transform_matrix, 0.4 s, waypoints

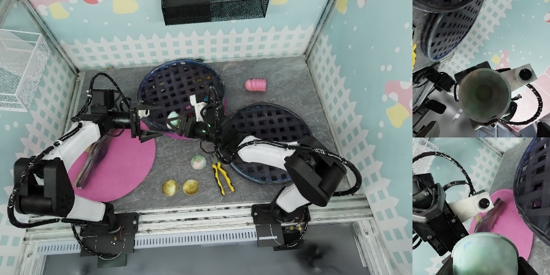R 288 46 201, 48 85 -21, 37 -41 -83, 57. L 287 97 217, 1 -99 -17, 58 -13 80, 90. Camera -139 -50 899, 46 -1 -89, -6 -100 -2
right matrix: 0.798 0.368 0.478 0.288 -0.320 -0.413 0.853 0.046 0.511 -0.833 -0.212 0.201; gripper: 0.057
left matrix: 0.813 0.583 0.005 0.287 0.102 -0.133 -0.986 0.097 -0.574 0.802 -0.167 0.217; gripper: 0.090

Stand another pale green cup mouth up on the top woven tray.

right matrix: 0.799 0.366 0.477 0.288 -0.319 -0.415 0.852 0.046 0.510 -0.833 -0.215 0.200; gripper: 0.045
left matrix: 0.823 0.568 0.013 0.294 0.117 -0.148 -0.982 0.060 -0.556 0.810 -0.188 0.207; gripper: 0.092
